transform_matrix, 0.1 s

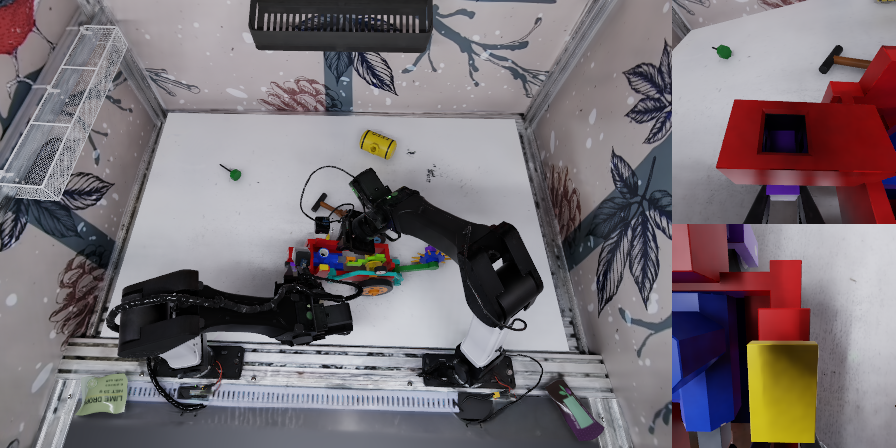R 269 -11 70, -5 55 -84, 100 10 0, 12. L 200 96 78, 86 21 -47, 10 -96 -24, 18. Camera -100 -22 908, 45 3 -89, 4 -100 -1
right matrix: -0.083 0.995 -0.049 0.269 0.831 0.096 0.547 -0.011 0.550 0.005 -0.835 0.070; gripper: 0.012
left matrix: 0.505 0.101 0.857 0.200 -0.162 -0.964 0.209 0.096 0.848 -0.245 -0.470 0.078; gripper: 0.018

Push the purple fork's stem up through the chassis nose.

right matrix: -0.085 0.995 -0.050 0.269 0.838 0.098 0.537 -0.013 0.539 0.003 -0.842 0.068; gripper: 0.000
left matrix: 0.502 0.089 0.860 0.199 -0.181 -0.962 0.206 0.093 0.846 -0.259 -0.467 0.088; gripper: 0.000
